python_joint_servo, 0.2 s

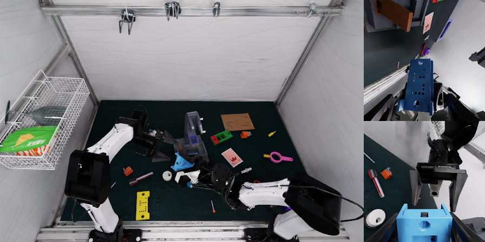R joints 57 88 29 54 0 -52, 235 54 186, 55 83 -8, 55 -29 78, 66. L joints -13 99 75 -58 63 -37, 293 88 185, -14 -88 -45, 42 -46 78, 80. Camera -121 56 877, 64 -1 -77, -1 -100 1
right.servo_j([0.988, 1.537, 0.506, 0.948, 0.000, -0.908])
right.gripper.move(0.066)
left.servo_j([-0.221, 1.732, 1.312, -1.013, 1.104, -0.640])
left.gripper.move(0.080)

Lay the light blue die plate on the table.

right.servo_j([1.029, 1.623, 0.508, 1.184, 0.064, -0.916])
right.gripper.move(0.052)
left.servo_j([-0.214, 1.725, 1.296, -1.015, 1.140, -0.659])
